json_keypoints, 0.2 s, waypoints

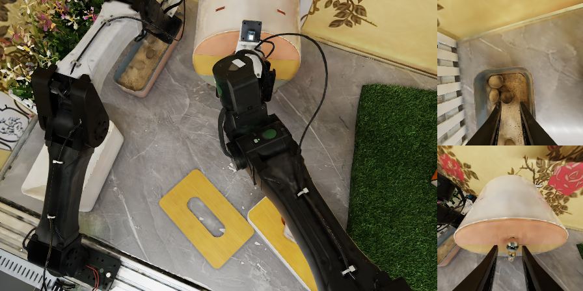R 497 95 214, 88 26 -41, 28 -96 0, 40. L 609 349 51, 45 11 -89, -15 -97 -19, 28. Camera 162 13 742, 27 12 -96, 37 -93 -1
{"right": {"points": [391.9, 64.1, 262.6, 488.5, 124.0, 213.7, 505.4, 66.3, 213.5]}, "left": {"points": [554.9, 336.3, 157.3, 605.2, 325.5, 46.2, 612.6, 372.2, 55.5]}}

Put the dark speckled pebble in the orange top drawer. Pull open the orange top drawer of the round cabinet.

{"right": {"points": [404.2, 66.1, 261.0, 499.1, 125.9, 209.0, 516.8, 68.6, 209.8]}, "left": {"points": [559.4, 340.0, 147.7, 610.7, 329.3, 37.0, 617.6, 376.7, 46.4]}}
